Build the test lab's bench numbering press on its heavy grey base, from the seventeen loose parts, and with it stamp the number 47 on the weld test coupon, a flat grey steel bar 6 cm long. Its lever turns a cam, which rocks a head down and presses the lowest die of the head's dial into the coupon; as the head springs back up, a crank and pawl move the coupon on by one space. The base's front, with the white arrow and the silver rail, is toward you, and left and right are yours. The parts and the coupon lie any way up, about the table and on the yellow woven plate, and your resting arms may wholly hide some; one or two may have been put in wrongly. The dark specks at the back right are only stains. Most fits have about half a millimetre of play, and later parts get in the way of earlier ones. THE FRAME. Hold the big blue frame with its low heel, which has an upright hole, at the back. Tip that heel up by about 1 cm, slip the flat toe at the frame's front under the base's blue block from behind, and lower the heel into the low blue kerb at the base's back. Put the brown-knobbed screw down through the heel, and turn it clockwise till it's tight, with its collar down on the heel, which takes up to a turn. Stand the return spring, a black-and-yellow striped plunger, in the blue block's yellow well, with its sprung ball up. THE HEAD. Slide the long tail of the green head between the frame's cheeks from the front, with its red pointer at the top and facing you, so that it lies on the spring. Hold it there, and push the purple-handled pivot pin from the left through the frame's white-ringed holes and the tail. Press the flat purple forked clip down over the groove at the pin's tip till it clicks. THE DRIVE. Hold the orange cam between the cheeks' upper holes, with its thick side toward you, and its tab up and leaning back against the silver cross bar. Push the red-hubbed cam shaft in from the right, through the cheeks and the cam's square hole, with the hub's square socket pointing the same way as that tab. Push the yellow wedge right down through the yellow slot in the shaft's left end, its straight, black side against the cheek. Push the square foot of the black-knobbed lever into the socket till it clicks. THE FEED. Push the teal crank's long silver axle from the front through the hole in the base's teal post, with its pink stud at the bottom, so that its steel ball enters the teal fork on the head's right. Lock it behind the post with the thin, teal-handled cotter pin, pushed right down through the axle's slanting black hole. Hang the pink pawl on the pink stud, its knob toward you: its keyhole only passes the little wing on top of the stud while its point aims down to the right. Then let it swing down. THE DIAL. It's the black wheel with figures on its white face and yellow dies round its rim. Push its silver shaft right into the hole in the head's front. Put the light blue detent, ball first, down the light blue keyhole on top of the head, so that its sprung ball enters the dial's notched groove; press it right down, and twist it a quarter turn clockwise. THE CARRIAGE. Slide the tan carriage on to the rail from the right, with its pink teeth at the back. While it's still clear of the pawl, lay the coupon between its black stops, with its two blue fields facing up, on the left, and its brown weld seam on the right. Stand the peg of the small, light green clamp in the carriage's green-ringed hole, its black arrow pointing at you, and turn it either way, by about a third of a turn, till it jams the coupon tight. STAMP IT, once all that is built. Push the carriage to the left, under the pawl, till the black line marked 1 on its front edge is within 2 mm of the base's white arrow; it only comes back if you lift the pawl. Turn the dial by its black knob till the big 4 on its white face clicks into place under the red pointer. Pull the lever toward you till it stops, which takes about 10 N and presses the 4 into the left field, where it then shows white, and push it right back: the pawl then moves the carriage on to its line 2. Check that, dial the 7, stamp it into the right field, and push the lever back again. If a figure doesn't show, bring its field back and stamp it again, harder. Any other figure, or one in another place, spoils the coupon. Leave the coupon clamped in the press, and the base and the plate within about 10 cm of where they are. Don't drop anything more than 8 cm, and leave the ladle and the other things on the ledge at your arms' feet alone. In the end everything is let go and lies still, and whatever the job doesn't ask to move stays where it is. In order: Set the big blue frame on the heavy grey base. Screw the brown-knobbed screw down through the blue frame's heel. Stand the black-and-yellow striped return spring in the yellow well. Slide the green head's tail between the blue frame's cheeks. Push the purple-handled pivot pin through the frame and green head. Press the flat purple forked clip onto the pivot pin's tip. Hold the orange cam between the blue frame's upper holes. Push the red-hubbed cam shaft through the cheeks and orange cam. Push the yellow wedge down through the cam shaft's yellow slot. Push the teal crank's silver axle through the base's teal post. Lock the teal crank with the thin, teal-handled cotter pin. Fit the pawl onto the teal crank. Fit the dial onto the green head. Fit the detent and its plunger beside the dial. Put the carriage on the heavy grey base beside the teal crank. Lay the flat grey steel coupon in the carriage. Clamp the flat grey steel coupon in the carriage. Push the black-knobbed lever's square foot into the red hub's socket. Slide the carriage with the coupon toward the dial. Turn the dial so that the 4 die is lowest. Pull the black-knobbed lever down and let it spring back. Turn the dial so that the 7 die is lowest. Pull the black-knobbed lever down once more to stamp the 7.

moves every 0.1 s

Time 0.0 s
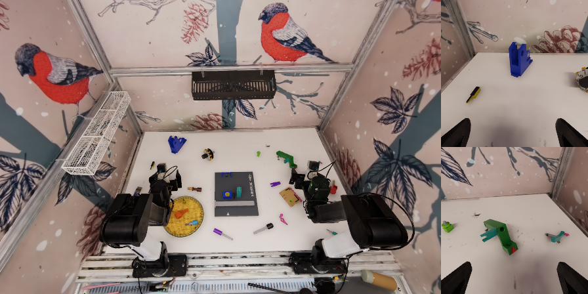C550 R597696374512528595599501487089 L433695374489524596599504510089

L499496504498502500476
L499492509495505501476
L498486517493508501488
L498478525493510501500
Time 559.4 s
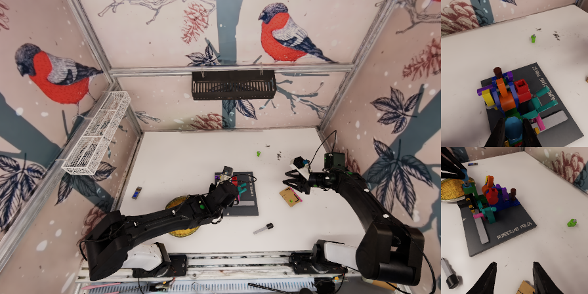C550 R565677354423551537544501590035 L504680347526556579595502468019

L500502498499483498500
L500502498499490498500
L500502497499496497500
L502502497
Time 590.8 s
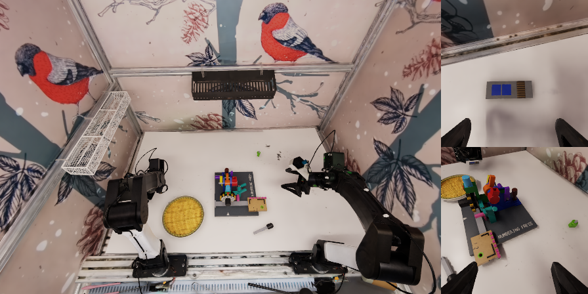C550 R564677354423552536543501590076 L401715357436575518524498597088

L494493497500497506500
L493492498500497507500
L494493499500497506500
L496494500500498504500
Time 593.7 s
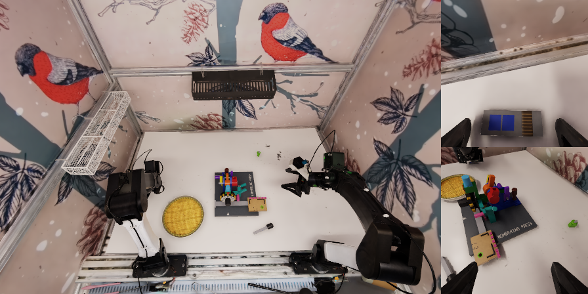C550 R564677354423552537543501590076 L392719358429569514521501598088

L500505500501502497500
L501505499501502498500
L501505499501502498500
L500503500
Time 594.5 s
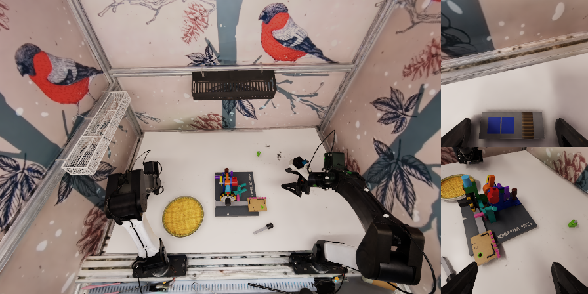C550 R564677354423552537543501590076 L391720358430570516523500597088

L501500499500500499460
L501500499500500499460
L502501499500500499460
L502501499500500499460
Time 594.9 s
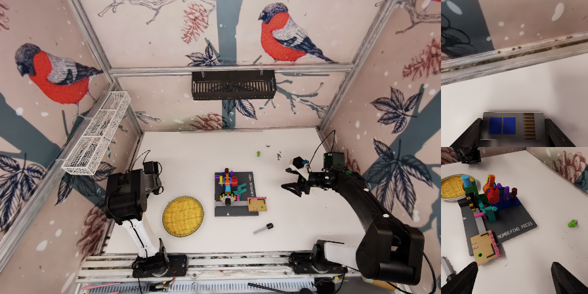C550 R564677354423552537543501590076 L391720358430570516523500597063

L502501499500500499460
L501501499500500499460
L502493499
L502485499
L502477499
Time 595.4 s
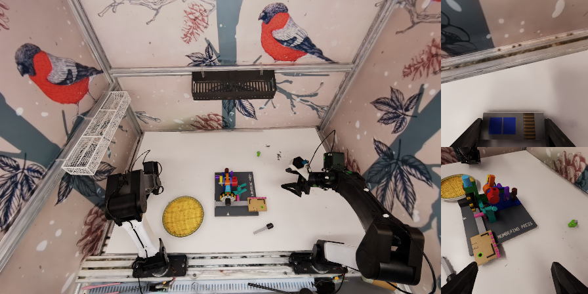C550 R564677354423552537543501590076 L392720358432572516524501597063

L500470500
L497472503501499503490
L496477507502499503490
L495482508503498504490
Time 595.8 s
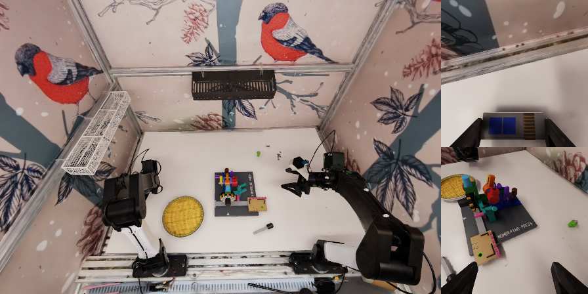C550 R564677354423552537543501590076 L393717356434574514524503597063

L495484509503498504490
L494483510504498504490
L494483511505498504490
L495485509505499504490
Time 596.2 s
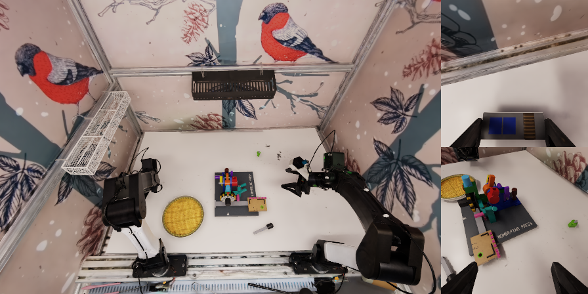C550 R564677354423552537543501590076 L393715357434574515524502597063

L496489505503499504490
L496492502502499504490
L496495501501499503490
L497497501
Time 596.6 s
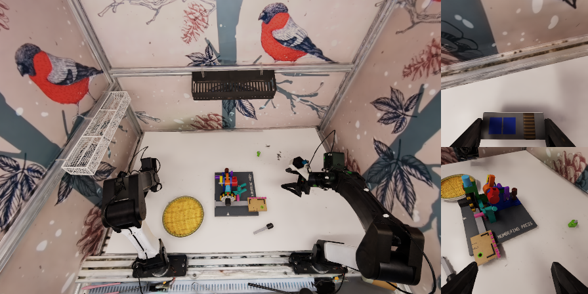C550 R564677354423552537543501590076 L392713357432572515523501597063

L498497502
L499498502
L499498502
hold
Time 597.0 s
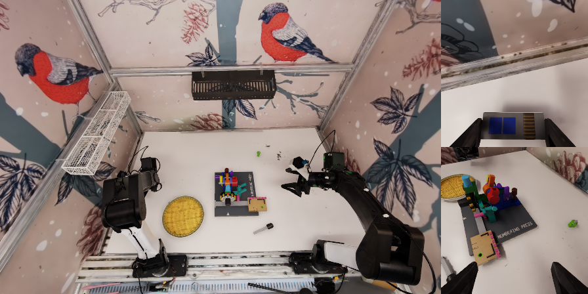C550 R564677354423552537543501590076 L392713358431571515523501597063

hold
hold
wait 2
R493495500496504505478 L509497500499503493490
R486490501493507511478 L518493499499506485490
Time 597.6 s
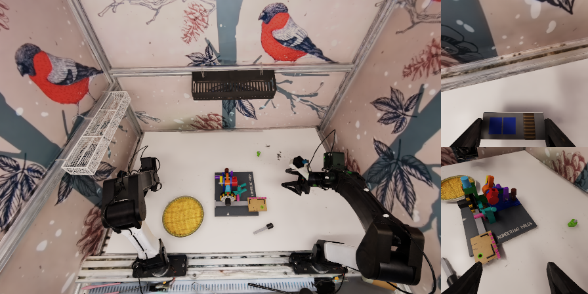C550 R564677354423552537544501590066 L392712358431571516523500597063

R478484500490510514488 L530489498499509478490
R472481497489510516500 L539490496497511473490
R470479497488510517500 L547494492494511471490
R471479499488511516500 L552496490493512471490
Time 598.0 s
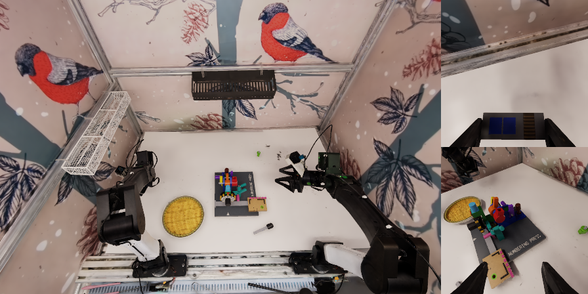C550 R555671353419544539550517585054 L400703360448582524530491595063

R480485501490510512500 L544502488492509476490
R481485502491510511500 L547500488493509477490
R480485503491510511500 L549497489493508476490
R479486501492509511500 L547495490494508477490
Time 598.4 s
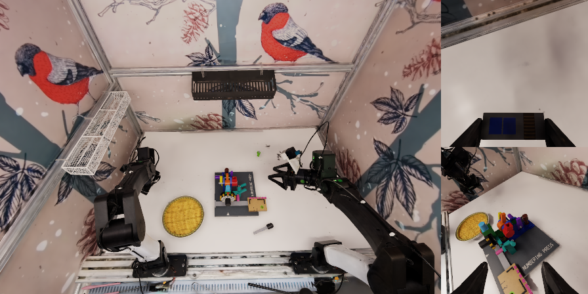C550 R547666353417539540553531579054 L411700359466590525536488592063

R478483501492510511500 L548491490495507477490
R477480503493511512500 L550490489495507477490
R476479503493511512500 L552491488494507477490
R476478504493512513500 L553489489494507477490
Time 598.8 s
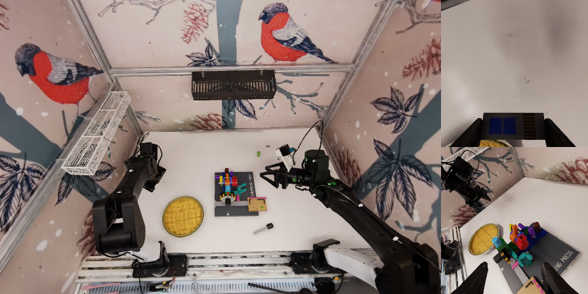C550 R538661352416535541554543572054 L423695359482595527540482590063

R477476505493513513500 L554488488494507477490
R476474506493513514500 L555487487494507477490
R478472507494513515500 L555485487494507476490
R480469509494514515500 L555484487494507476490
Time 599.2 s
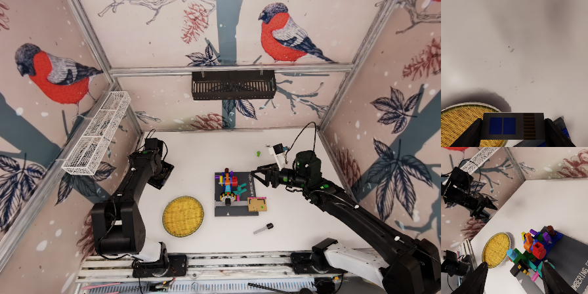C550 R531658351416533544554555563054 L435689359498596527543477587063

R480467510495514516500 L555483487494506476490
R487471511498511512500 L543489487494505481490
R490473511498511513500 L542489487493504481490
R491474510498512514500 L544487488493505481490
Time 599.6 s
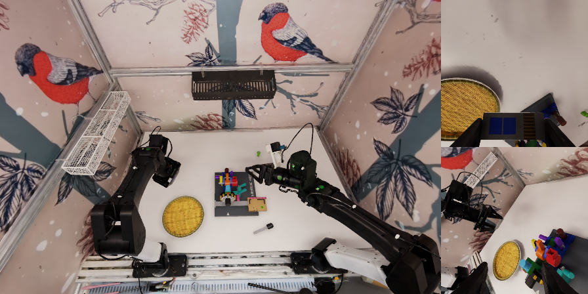C550 R525654351418529549554566552054 L447683359514596526544471585063

R488472508497512515500 L551483488494506479490
R490475507499509513500 L542488489494505482490
R496478509501507509500 L542489488493505481490
R500480510504506507500 L544486488493505480490
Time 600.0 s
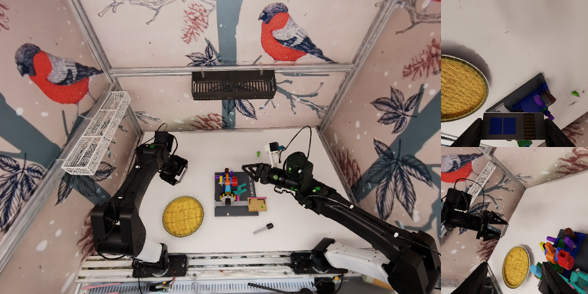C550 R522653351419526552552573544054 L457679358525593525545466583063

R500480508505504506500 L551482489493506478490
R500481506506503505500 L542487490493505482490
R499482505506502504500 L542488489492506481490
R499484504506502504500 L543488489491506480490
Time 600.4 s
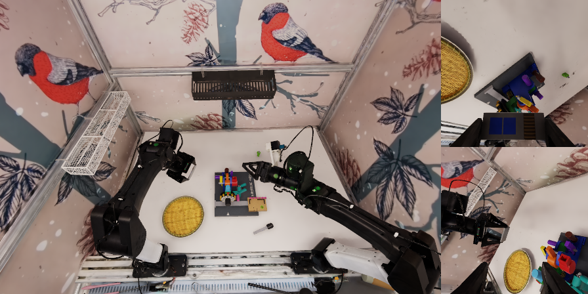C550 R522650352420523555551574544054 L468672358539589524544459580063

R499487503505501503500 L550485490491507478490
R500493501503500502500 L554483490491509477490
R500497500 L555483491490509476490
L551485492490508476490
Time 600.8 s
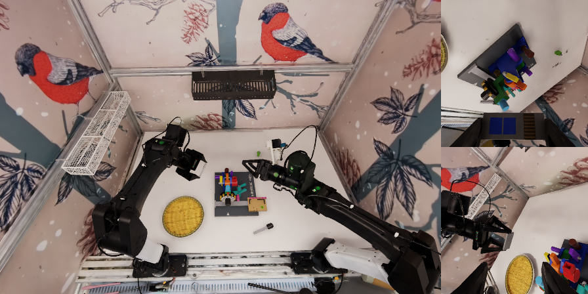C550 R521648353419519556550574546054 L481666356554582520543453577063

L552483493491509475490
L553481494492509474490
L548482495493509476490
L549480496493510474490
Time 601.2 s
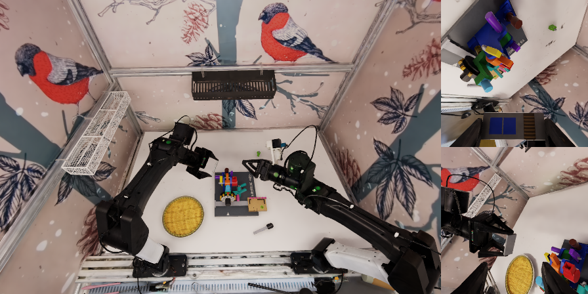C550 R521648353419519556550574546054 L493661355568572515539447576063

L547480496493510474490
L542482496493510476490
L538483496493510477490
L533485496493510478490
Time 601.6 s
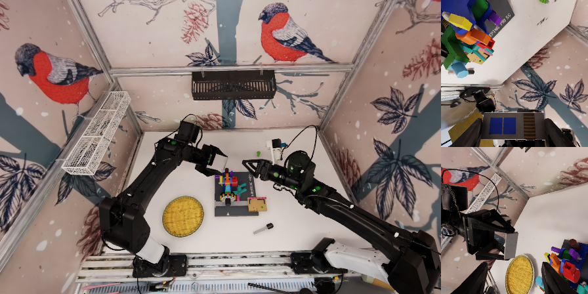C550 R521648353419519556550574546054 L502655355579560511534442574064

L531488495493510479490
L528491494493510481490
L522497493492510485490
L519501493492510486490
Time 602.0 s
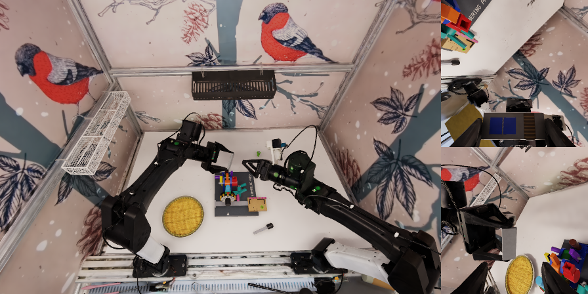C550 R521648353419519556550574546054 L507651356586550509530437572064

L517502493492510487490
L517502492492510486490
L518501491492510486490
L518501491492510486490
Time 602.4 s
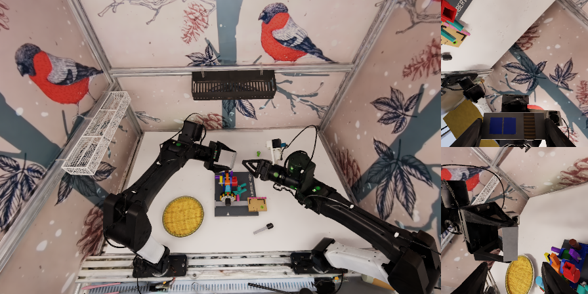C550 R521648353419519556550574546054 L510650356590544506527436572064

L516502491492510487490
L512503492493509489490
L509505492493508492490
L508506492493508493490
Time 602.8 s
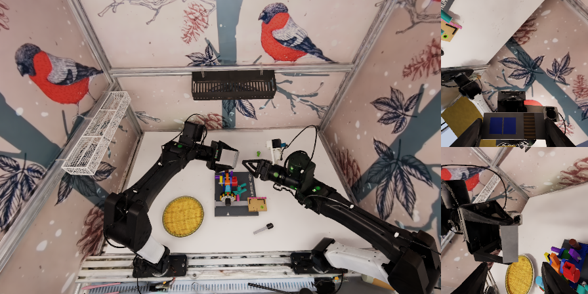C550 R521648353419519556550574546054 L512648356592538504524434571064

L507507491493508494490
L507508491493508494490
L506508491493507495490
L504503492495506496490
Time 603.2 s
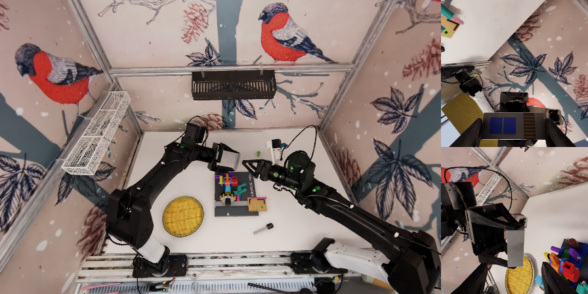C550 R521648353419520556550574546054 L514651355593536499525437574064

L502497493498505497490
L501495495499503497490
L501496497
L500498499
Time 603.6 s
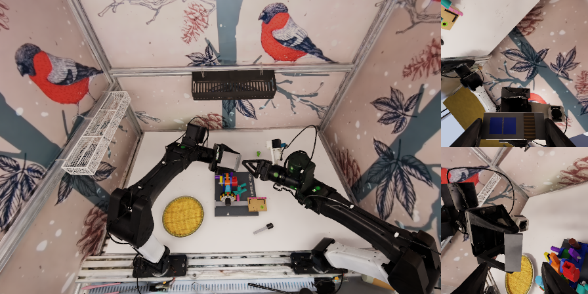C550 R521648353419520556550574546054 L514650354594533495525438574064

hold
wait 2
R496501502499500499500
R491502505498500498500
R487502508497500497500
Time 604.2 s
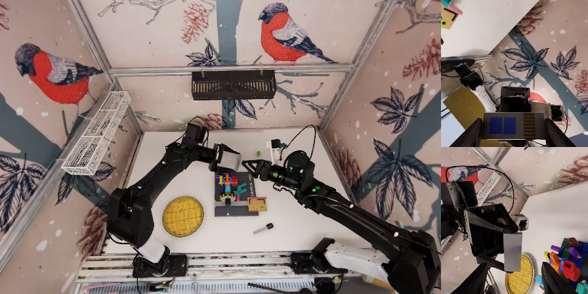C550 R520648353419521555550574546054 L514650354594533495525438574064

R484502510496500496500
R489502508497500497500
R491503508497500498500
R492504507
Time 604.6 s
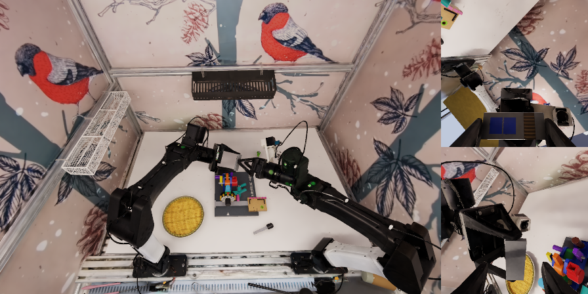C550 R518648354419524554551574544054 L514650354594533495525438574064

R491503508
R490503508498500498500
R490501508
R489500509
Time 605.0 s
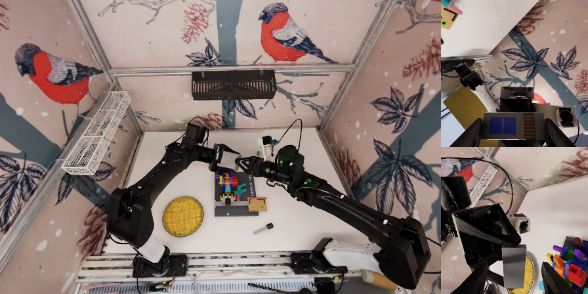C550 R515650356419526553552574543054 L514650354594533495525438574064

R492501507
R495501506
R496499505
R497499504
R497499504
R496499504
